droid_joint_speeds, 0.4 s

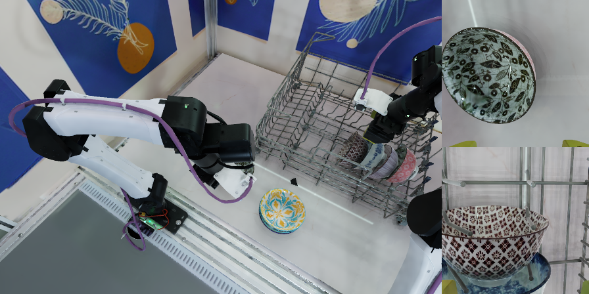R joints 18 129 139 -82 -10 -73, 460 -127 201, 25 27 -93, 96 3 26, 58. L joints -63 62 61 -74 -16 41, 134 148 175, 34 -8 -94, -92 18 -35, 38. Camera -119 -10 707, 48 31 -82, 54 -84 -1

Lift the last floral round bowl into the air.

[0.00, 0.00, 0.00, 0.00, 0.00, 0.00, 0.39, 0.08, -0.06, -0.02, -0.02, 0.03, 0.11, 0.60]
